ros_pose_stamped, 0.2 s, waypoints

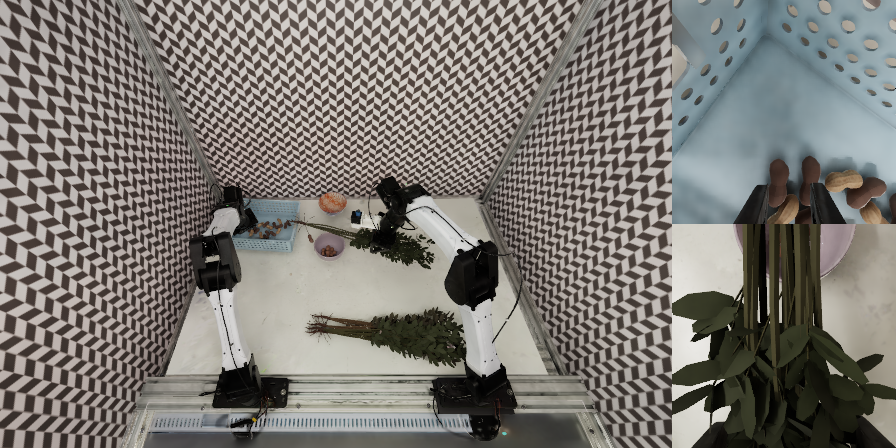R 412 -56 143, 6 35 -94, 98 -20 -1, 72. L 567 425 39, 48 10 -87, 49 -85 17, 26. Camera -115 55 888, 63 2 -78, 0 -100 -2
right_pose: {position: {x: 0.4116, y: -0.0560, z: 0.1430}, orientation: {x: -0.763, y: -0.621, z: -0.135, w: 0.119}}
right_gripper: {position: 0.0718}
left_pose: {position: {x: 0.5673, y: 0.4254, z: 0.0394}, orientation: {x: 0.930, y: 0.269, z: 0.251, w: 0.020}}
left_gripper: {position: 0.0264}

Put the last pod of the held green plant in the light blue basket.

right_pose: {position: {x: 0.4116, y: -0.0560, z: 0.1429}, orientation: {x: -0.765, y: -0.619, z: -0.134, w: 0.118}}
right_gripper: {position: 0.0677}
left_pose: {position: {x: 0.5423, y: 0.3984, z: 0.0990}, orientation: {x: 0.927, y: 0.270, z: 0.260, w: 0.020}}
left_gripper: {position: 0.0273}
